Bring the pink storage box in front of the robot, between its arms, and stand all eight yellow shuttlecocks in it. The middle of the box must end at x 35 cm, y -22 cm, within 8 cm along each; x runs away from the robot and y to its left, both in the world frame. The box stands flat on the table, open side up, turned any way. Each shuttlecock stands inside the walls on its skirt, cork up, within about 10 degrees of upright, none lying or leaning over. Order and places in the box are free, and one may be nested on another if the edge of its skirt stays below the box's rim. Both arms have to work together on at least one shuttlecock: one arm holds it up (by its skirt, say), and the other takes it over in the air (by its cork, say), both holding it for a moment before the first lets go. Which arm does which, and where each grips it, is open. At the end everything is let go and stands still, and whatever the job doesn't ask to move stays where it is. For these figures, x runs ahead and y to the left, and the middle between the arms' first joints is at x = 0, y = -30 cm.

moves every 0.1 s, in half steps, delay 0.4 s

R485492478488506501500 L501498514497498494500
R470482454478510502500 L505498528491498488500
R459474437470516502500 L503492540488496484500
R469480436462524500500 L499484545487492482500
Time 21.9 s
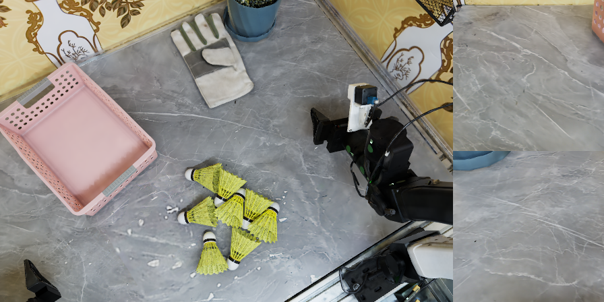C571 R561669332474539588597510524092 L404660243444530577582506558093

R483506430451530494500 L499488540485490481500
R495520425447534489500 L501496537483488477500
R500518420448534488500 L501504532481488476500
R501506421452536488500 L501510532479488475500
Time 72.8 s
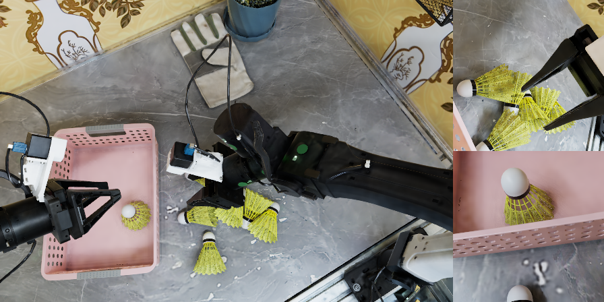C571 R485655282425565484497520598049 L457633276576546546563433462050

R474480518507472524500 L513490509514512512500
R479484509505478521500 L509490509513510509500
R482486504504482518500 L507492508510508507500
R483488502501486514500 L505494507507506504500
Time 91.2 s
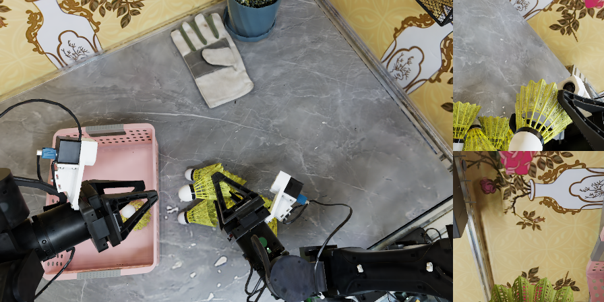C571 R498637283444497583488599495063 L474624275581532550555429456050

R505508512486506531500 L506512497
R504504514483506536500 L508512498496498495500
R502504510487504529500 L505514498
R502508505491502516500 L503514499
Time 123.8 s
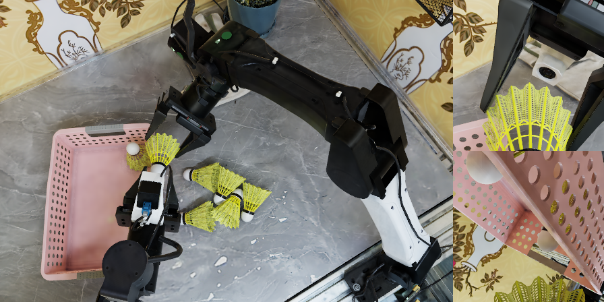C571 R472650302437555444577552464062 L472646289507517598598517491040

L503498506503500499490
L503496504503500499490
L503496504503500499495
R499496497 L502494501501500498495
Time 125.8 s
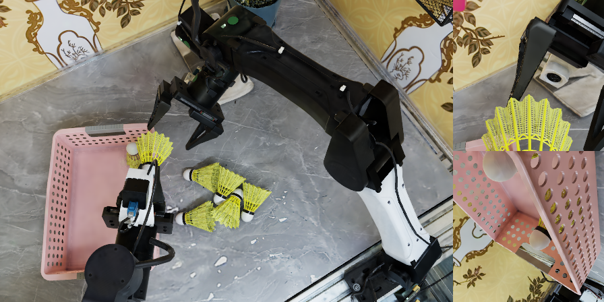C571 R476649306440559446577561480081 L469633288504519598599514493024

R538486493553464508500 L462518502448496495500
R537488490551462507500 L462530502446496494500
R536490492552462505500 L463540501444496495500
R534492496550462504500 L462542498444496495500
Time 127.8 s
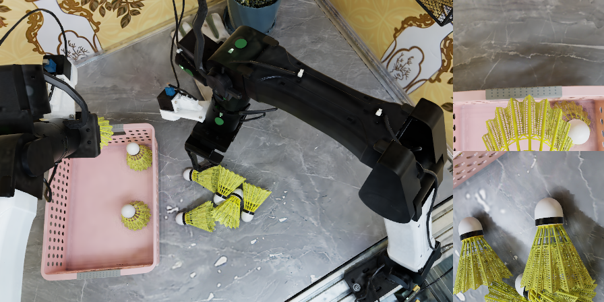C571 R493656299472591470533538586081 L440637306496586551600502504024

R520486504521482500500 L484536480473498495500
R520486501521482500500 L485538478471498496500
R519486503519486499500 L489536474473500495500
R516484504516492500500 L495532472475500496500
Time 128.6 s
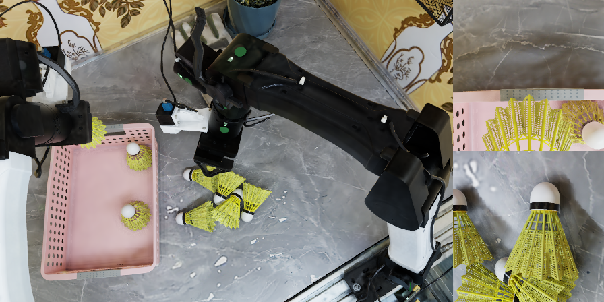C571 R496656299478594475518529594081 L436640308496591540600501507024

R509484505508500502500 L498520478488502498500
R505490503 L498518483490500497500
L499516488492502498500
R501504503 L500516491494502499500
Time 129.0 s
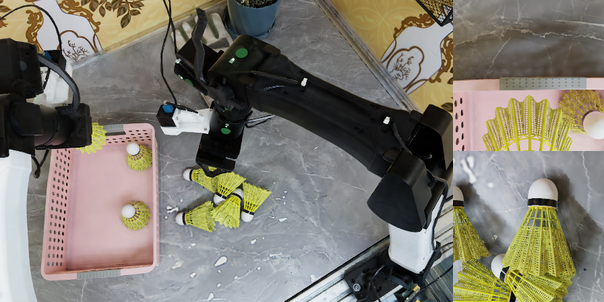C571 R497655299478595478517526595081 L436641306497593537600501507024

R500506500 L500512496
R500504500 L501508498
R500504500
hold
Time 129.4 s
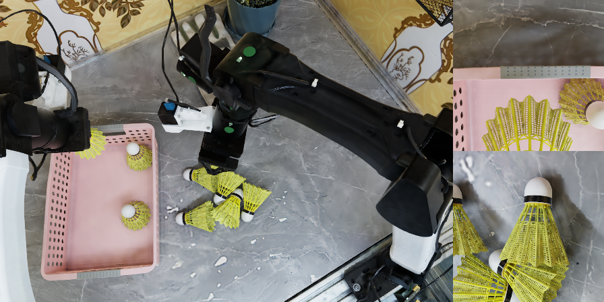C571 R497653299477595480517524596081 L436642304498594533600500507024

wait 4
L499496502
L499496502
hold
L499496502
hold
R501528494 L493522496498500499500
R505554487 L487548491
R503574481500502500500 L487564491497500496500
R493568483503502504500 L488546501506500497500
R477556488508502511500 L494524520519500499500
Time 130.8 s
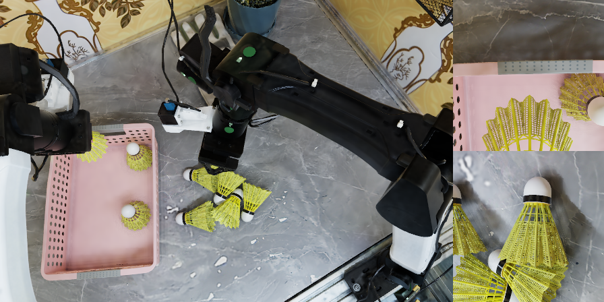C571 R497654299477595480517524596081 L436644304498595532600500506024

R470550493509504512500 L500522521521500500500
R470544497509504512500 L500514521520502501500
R468538501508504511500 L499510522520502501500
R471530503506504510500 L499498522519500503500
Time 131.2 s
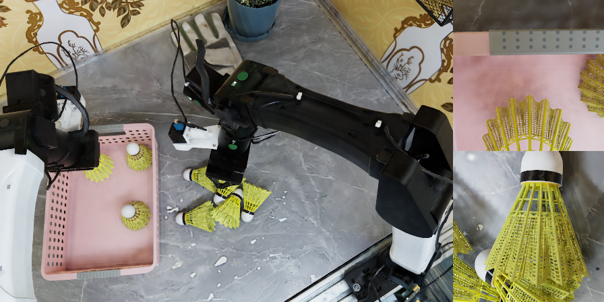C571 R501669295483596476518527595081 L434663299501598522600497507024

R477530501505504507500 L499496518515500501500
R483530498 L500500513511500501500
R488530496 L501504507
R490520497 L501504503
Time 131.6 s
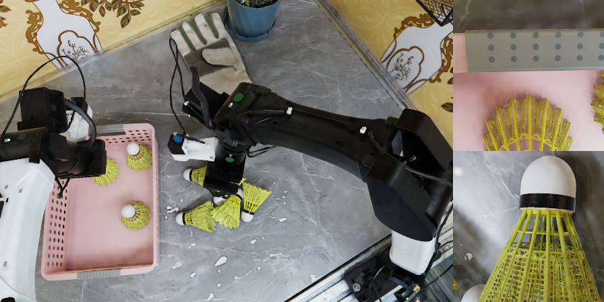C571 R498676294479595479517525595081 L434670300501597526600497507024

R494514499 L502504501
R496510500501502498495 L502504501500500500522
R496510498499502497495 L503504499500500500522
R497510496499502497490 L502502496498500499514
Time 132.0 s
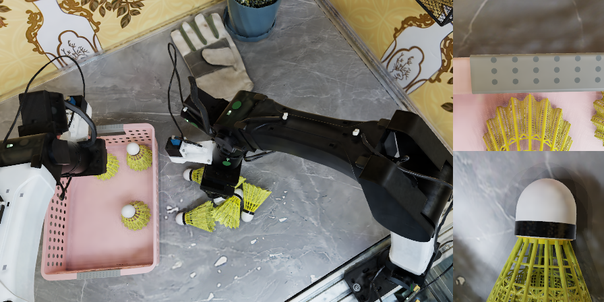C571 R496679293477595480517524596081 L434670302500595530600497507024

R496508498499502497490
R496504498501502498490
R497502501500500500490
R498498504502500501490
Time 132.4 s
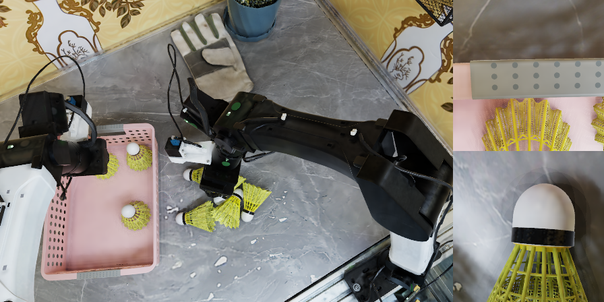C571 R496680293477595480517524595073 L434671302500595531600497507045

R498498504502500501490
R498498504502500501495
R498498504502500501495
R498468504502500501495 L502470496501502498500
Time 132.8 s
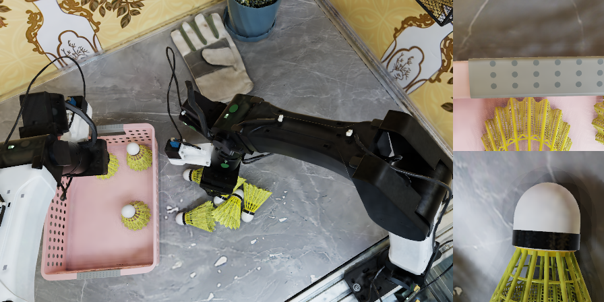C571 R496681293478595480518524595063 L434671302500595531600497507045

R498438504502500501505 L502442492503504495500
R499418502502498508500 L503416490509512487500
R504408497501494514500 L502394488516518479500
R509412491504490527500 L509382480520522472500
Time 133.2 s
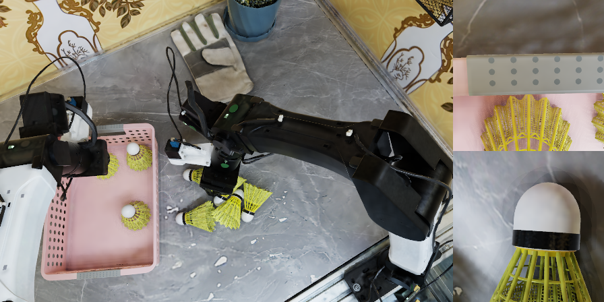C571 R496681293478595480518524595063 L434671301501595530600497507045

R504412493506484540500 L517372477523524469500
R499420493507480551500 L529372475526528469500
R490430497506478556500 L538378471527530467500
R477436497507476558500 L542382468525530466500
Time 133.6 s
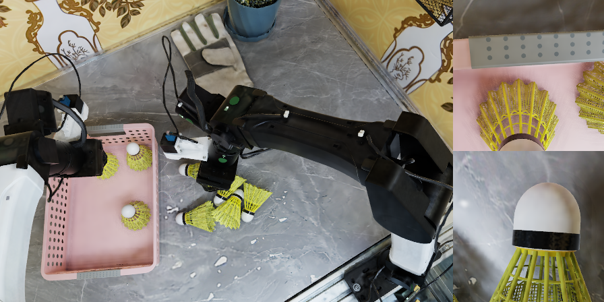C571 R494672294474595482516523596063 L434663299511595530599488501045

R463434496510474562500 L540384467525530466500
R455434494512472563500 L540382467525530466500
R451434494512472566500 L542380464525530466500
R446436494512474566500 L545380458525530466500
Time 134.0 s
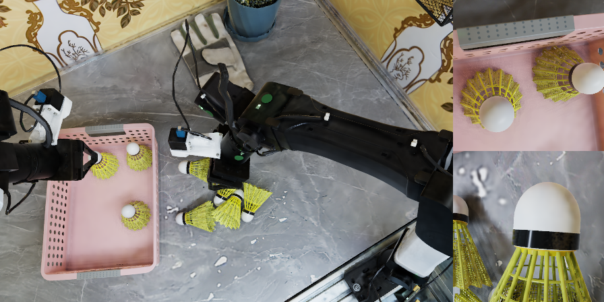C571 R495664293457588482504522597063 L437649295530588537595472489045

R445440493512474566500 L550382454526530464500
R457444495510480553500 L541408461521524473500
R459442496513480552500 L549438463520522475500
R462444498512482550500 L553462465519520476500
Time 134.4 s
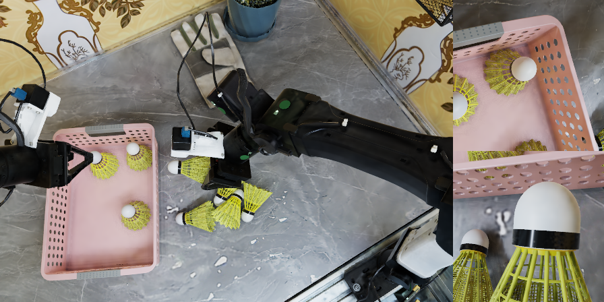C571 R490660292438576479489518598063 L441636292548578539588459475045

R465450497510482549500 L555476466519520476500
R470452497510484544500 L546480477522518480500
R476456498509486539500 L540482490522514485500
R480466499506488531500 L532482495521512486500
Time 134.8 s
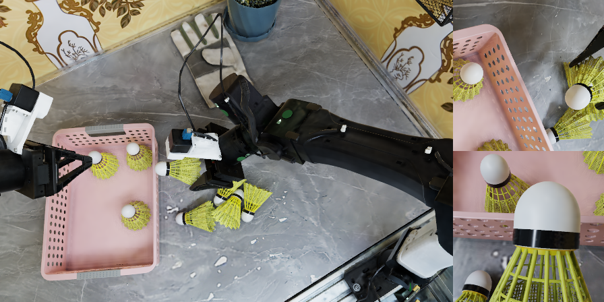C571 R484657291426562476478512597063 L446630286562569538579449465045

R485472499505490525500 L527480496522510489500
R489480499502492522500 L527478496521510491500
R493488496501492519500 L528478495519510490500
R494490494499492518500 L526478494519510490500
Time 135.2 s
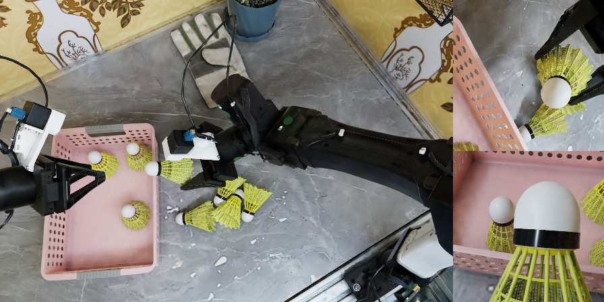C571 R479653290418551474472503596063 L451633283569562536572443460045

R493488496499492518500 L526478494518510492500
R496488498500494513500 L521476495517508493500
R499490497499494511500 L518470496516506495500
R504492497498496508500 L515468497514506496500
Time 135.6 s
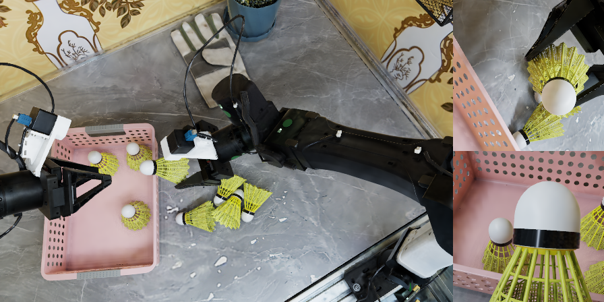C571 R477652290415545473469499595063 L453635283573558537569442457045

R504494497499496506500 L515468497513506498500
R505496498 L514470496511506497500
R505496498 L514470496511504497500
R504496500 L512472495510504498500
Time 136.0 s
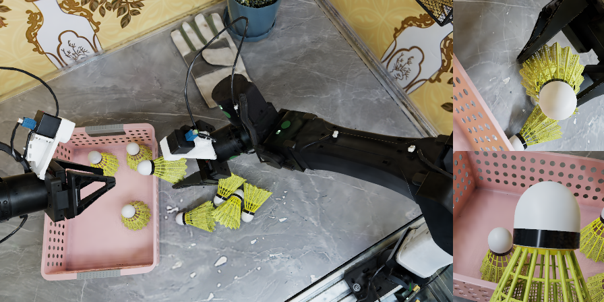C571 R476651290414542472468497595063 L453635282574556537567442454045

L509476496507502499500
L505488498
hold
L499506502
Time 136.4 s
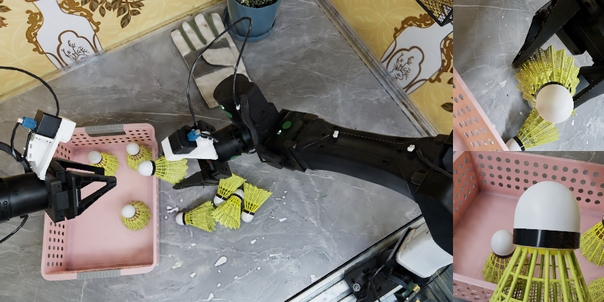C571 R477651290413540470467498594063 L455633282575555537566443451045

L497506501
L496506503
L497506501
L497506501
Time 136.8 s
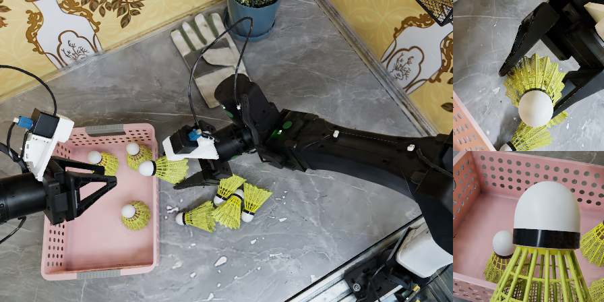C571 R477651290413540470466498594063 L456631282575553538565444449045

L499506502
L499506502
L499506502
L497506501
L497506501
L499506502
L499506502
L499506502
L497506501
L499506502
L519518508
L539530516
L555540520
L557532526
L539518528505496503500
L528506529509496505500
L519500524509496505500
L515500519507496504500
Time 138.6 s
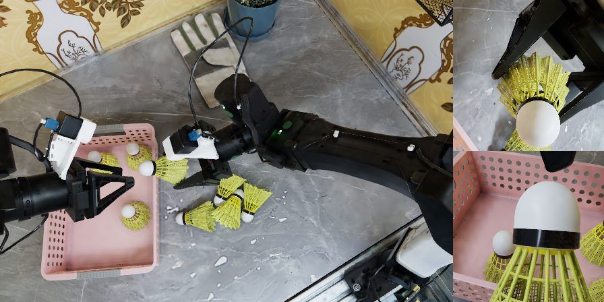C571 R477651290413540470466498594063 L462637283577554535564441450045

L510500515505494503500
L510500510504496502500
L505496507504496502495
L502492505505498503495
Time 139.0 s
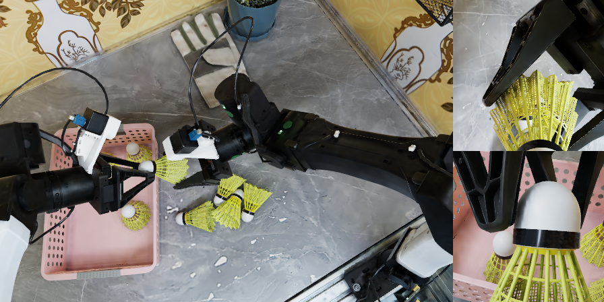C571 R477650290413539470466498594063 L468641286577554535564442450045

L498492504504498505490
L500492500503498504490
L498494499503498504490
L496494500503498504490
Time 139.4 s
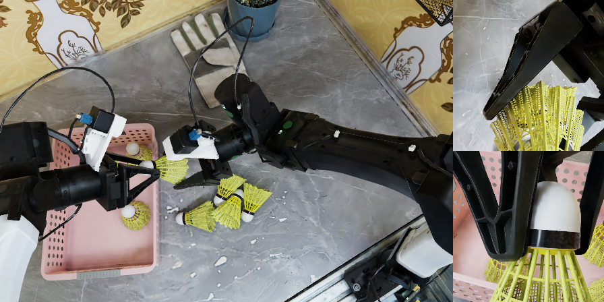C571 R477650290413540470466498594063 L470642288577553536564442450043

R497496496 L496494500503498504490
R498494495 L494494499503498504490
R498494495 L493494501503496504490
R498496495 L493494501503498504495
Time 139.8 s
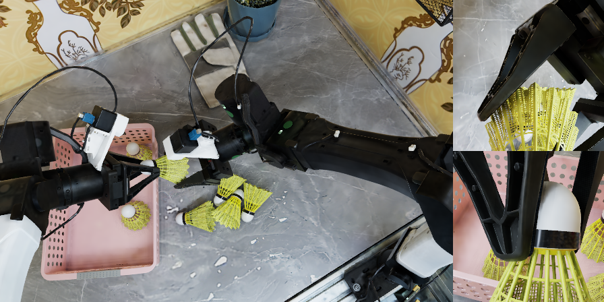C571 R477651291413541471468498595063 L471642288577553536564442449029

R498496495 L495496502503498504495
R499498497499498502520 L495498502501498503495
R499500497498498499520 L495500502502498501505
R499500497498500499512
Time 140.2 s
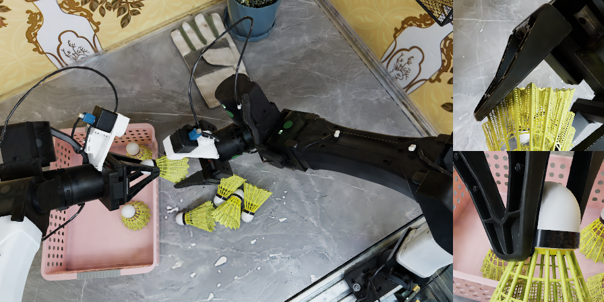C571 R477651291413540471468497595063 L471642288577553536564442449025

L503494499
R501504503 L508492498
R500504504 L508492498
R523504508 L490476493499502502500
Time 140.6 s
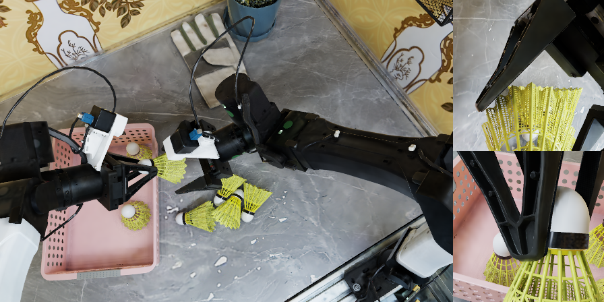C571 R477650290413539469466497594082 L469642288574555538567444450025

R547506509501504494500 L472462489496502507500
R559508500501508480500 L458450489493502521500
R559510488504512468500 L452454492488502535500
R549518472506514455500 L457474488479502543500
